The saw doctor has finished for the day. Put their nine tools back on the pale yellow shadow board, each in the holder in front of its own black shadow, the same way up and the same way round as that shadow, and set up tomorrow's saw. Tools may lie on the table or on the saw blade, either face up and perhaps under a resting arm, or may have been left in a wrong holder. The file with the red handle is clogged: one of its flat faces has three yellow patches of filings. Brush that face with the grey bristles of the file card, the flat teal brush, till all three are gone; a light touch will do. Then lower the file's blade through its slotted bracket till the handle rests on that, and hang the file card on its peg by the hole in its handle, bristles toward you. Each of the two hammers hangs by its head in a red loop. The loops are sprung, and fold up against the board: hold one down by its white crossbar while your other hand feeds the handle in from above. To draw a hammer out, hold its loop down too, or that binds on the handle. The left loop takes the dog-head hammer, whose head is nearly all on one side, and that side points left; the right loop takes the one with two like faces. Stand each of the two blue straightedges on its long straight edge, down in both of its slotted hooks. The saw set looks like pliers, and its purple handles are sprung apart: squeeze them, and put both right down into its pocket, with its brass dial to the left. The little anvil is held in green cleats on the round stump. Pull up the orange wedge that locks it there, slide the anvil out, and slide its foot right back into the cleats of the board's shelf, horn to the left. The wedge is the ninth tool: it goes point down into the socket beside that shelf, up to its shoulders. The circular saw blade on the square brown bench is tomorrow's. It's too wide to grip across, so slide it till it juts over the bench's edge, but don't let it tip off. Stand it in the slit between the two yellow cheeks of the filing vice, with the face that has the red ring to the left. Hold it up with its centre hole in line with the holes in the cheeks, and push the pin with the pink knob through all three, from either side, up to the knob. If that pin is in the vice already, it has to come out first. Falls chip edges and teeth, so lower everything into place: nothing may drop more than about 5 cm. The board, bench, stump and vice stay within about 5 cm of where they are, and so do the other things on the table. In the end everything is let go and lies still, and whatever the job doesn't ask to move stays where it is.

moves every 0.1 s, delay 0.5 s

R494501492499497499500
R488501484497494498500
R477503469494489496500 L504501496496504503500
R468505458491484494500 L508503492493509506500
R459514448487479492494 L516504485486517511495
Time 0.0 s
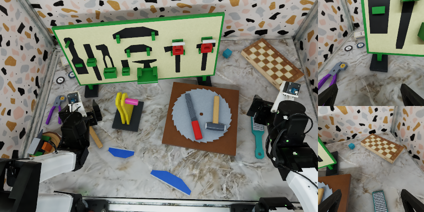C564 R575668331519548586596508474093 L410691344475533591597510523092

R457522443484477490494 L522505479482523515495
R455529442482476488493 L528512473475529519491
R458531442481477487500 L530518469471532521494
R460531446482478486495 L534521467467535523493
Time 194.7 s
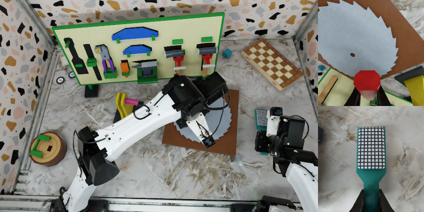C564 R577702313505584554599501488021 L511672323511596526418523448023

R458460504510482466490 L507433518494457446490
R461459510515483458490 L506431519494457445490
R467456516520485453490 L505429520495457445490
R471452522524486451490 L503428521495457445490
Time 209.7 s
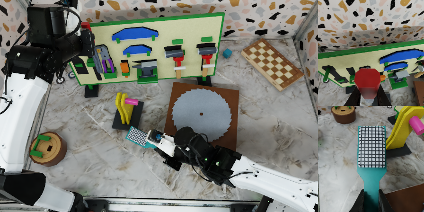C564 R483685296430564532538496592022 L435627369511557581599496489023

R502510490498494495490 L497498506501497500490
R502503493499496497490 L497498506501497500490
R502502493499497498490 L497498506501497500490
R502502494499498498490 L497499506501497499490
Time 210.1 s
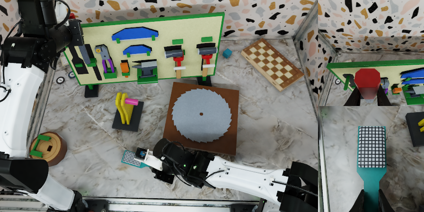C564 R479703286443581515525499597022 L424625376499555584600500501023

R502502494499498498490 L499501504
R502502494 L499501503
R501501496 L500499501
R500500498 L500498501
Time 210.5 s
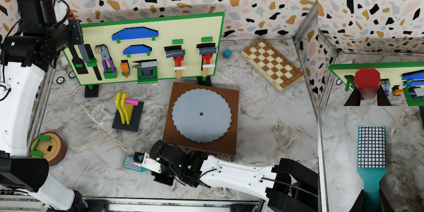C564 R479704285445583513522499597022 L424625376498554584600500502023

L501498500
L500498500
hold
hold
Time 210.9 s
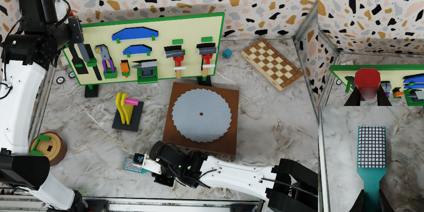C564 R479705283447584511521500598022 L424625377496554584600500505023

hold
R500505500 L499501507
R500509500 L498502515
R500514500 L497504521
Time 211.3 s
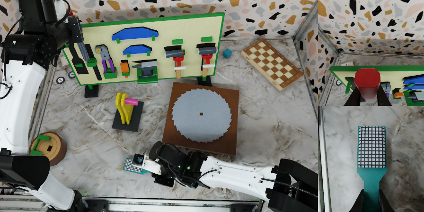C564 R479705283447584511521500598022 L424625377496554584600499505023

R500518500 L497508522499500501490
R501519500 L498508514
R502518499 L500505505
R502514500 L500506499
R502513500 L500508497
R502512500 L500513496
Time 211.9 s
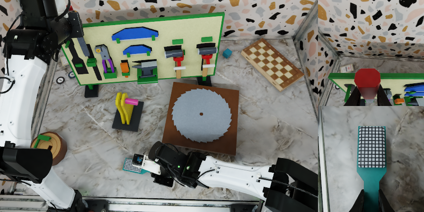C564 R479706284447584511520500598022 L423624382496552585600499506023

R502513499 L500515493
R503511499 L499507491
R503509499 L500499491503501500490
R504507499 L500493492503501500490
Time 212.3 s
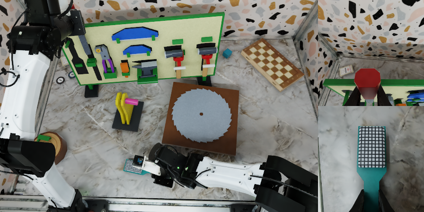C564 R479710284447584511520500598022 L423626386496553585600499506023

R504507499 L500492493
R505507499 L500492493
R505507499 L500493493
R504506499 L500493493
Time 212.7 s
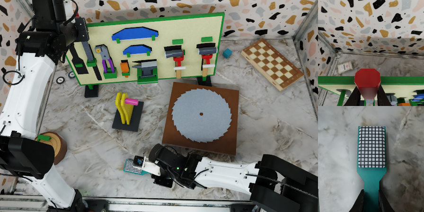C564 R478712284446584511520500598022 L423634385495556583600500506023

R502504500 L499493493
L500494493
L500496495
L500499497
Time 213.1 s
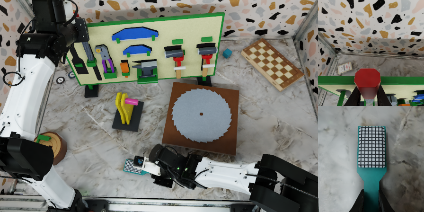C564 R479712284446583511520500598022 L423634385495555583600500506023

L500502500
L500504501
L500503501
L501503501
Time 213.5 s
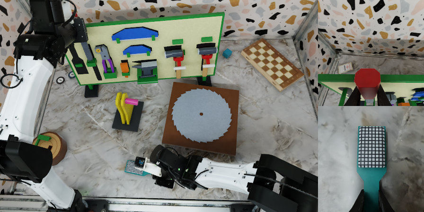C564 R479713283447584511520500598022 L423632384495554584600499506023

L500503501
L500503501
L500503501
L500503501
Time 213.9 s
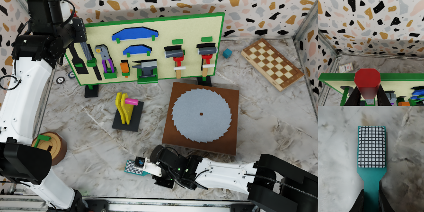C564 R479713283446584511520500598022 L423631383496553584600500505023

L500502501
L500502500
L500502501
L500502501
L500502500
L500502500
L500502500
L500502500
R500500500500500500526 L500504500
R500500500500500500526 L501507500
R500500500500500500521 L501509500500500500490
L501508500
R506492499 L501502500
R511483498 L501496499504500500490
R516475497 L501491497505500500490
R517468497 L501489495505500500490
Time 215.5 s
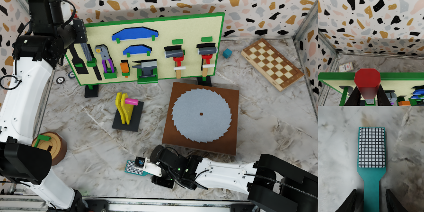C564 R479713283446584511520500598046 L423633383496555584600500505023

R514477498 L501486494506500500490
R511489498 L501485494507500500490
R508499497499499497500 L501489494506500500490
R506500498 L501492495506500500490
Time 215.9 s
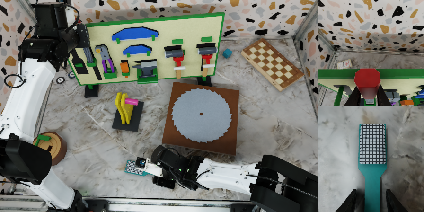C564 R481712282447584511520500598046 L423639384496557582600500505023

R504498499 L501500495505500500490
R503497499 L501506494505500500490
R502496500 L501509493505500500490
R500495500 L501509493506500500490
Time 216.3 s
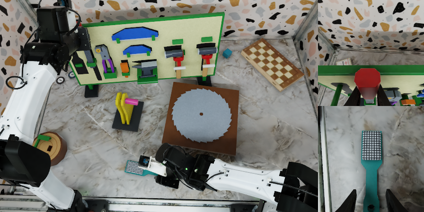C564 R483706282446583511520500598046 L423641382496557582600500505023

R499495501 L501507495507500500490
R499497501 L501505495508500500490
R499498501 L501504496508499501490
R499498501 L501503497508499501490
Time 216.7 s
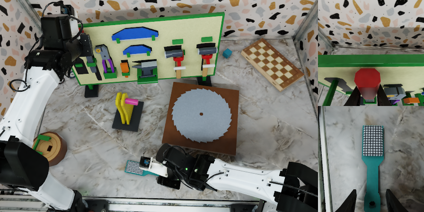C564 R485706282447584510520500598046 L423647381496558581600500504023

R499498500 L501500498508499501490
R499499500 L500498499508499501490
L500497499507499501490
L499502499506499501490
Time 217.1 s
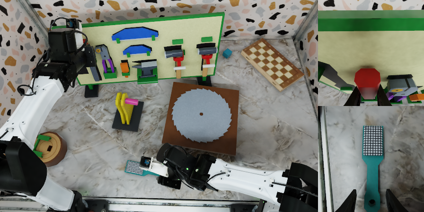C564 R485706282447584511520500598046 L423659378497559581600500504023

L499502499504499501490
L500502500503499501490
hold
hold
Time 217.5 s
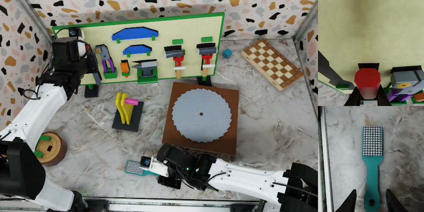C564 R485705282447584511520500598046 L423662377497557582600499504023

hold
hold
hold
hold
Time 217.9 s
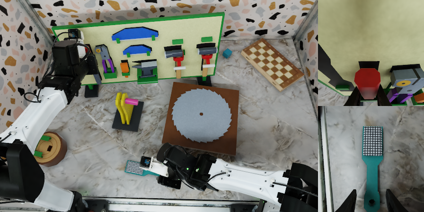C564 R485705282447584511520500598046 L423662377497554584600499504023

R501492503 L500502500501499501516
R503484505500499499500 L499502500501499501516
R507470508500497497491 L500502500501499501514
R510457511501496496491
R516449512501494494491
R523449511500493491495
R534459517499490486500 L502495489
R542469522499488483500 L503489480
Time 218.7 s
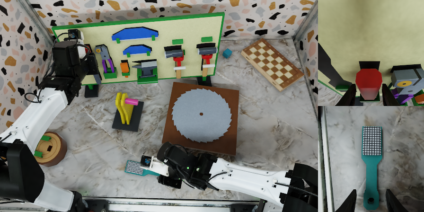C564 R485703283447584511520500598044 L423663377497553585600499504038

R551487530499485480494 L508485464497505503500
R554503533498483478494 L513479453496509505500
R554515534497481477489 L523488438490520510500
R553516534496479478491 L530501428484530515500
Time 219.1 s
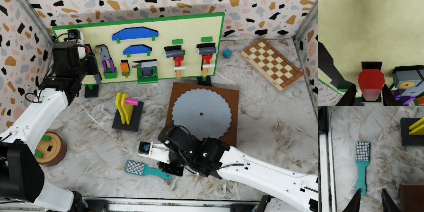C564 R487684290447584513517495598033 L422663377496552585600499505038

R550511535497478480487 L536515421479537519500
R549507537498478481491 L539522417476541521500
R549507537498479481493 L540527414474542522500
R551508537498479481500 L540529412474543522500
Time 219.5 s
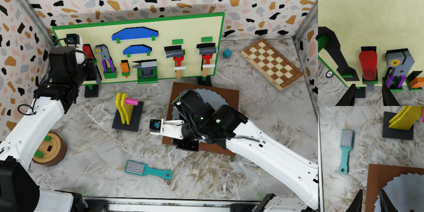C564 R500675305457590513509490599026 L424658368497553585600503501038

R550512535497480481500 L542539418474541521500
R548516533497481481500 L542548424475539521500
R545519531496482481500 L542555431475537520506
R543521530496483482500 L540555435477535520506
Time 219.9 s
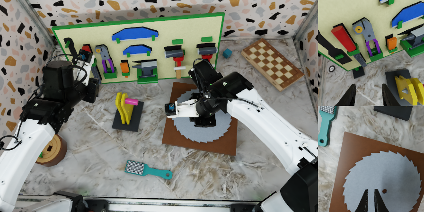C564 R516676324472596509490488599009 L434657344514566574590522463038

R541520528496485483500 L538553440479533520507
R539519525495486484500 L536552442480532521500
R532517518495489486494 L535550443480531521506
R526515512494490488494 L534549444481531521505
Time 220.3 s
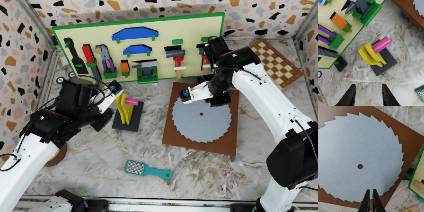C564 R529677337484598509476488596006 L448666324524581553565528429039

R518513500493493491500 L530544448482528520500
R512510495493495493500 L528538452484526518500
R509509490493497494500 L521526463487521514500
R508509490493498495500 L517517471489517510500
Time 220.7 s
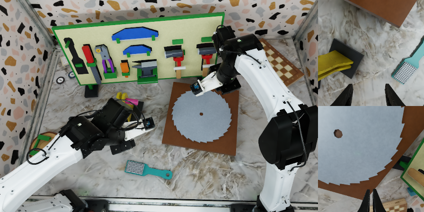C564 R541681351496599510462489592000 L465684304521594525522520405049

R507509491493499496500 L507507481492509507500
R507509490493499496500 L501500487493504504500
R506508492494500497500 L497497491494501503500
R504506494496500498500 L496496492495501503500
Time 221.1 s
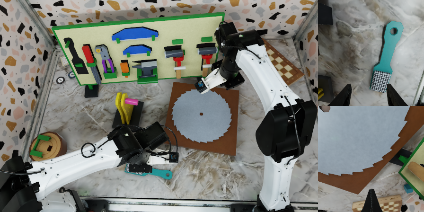C564 R543682354500599510457491590000 L475698291508599508492509401051

R503503497 L495497492495500503500
R502501499 L495497491495500503500
L495498492495500503500
L495499493496500503500
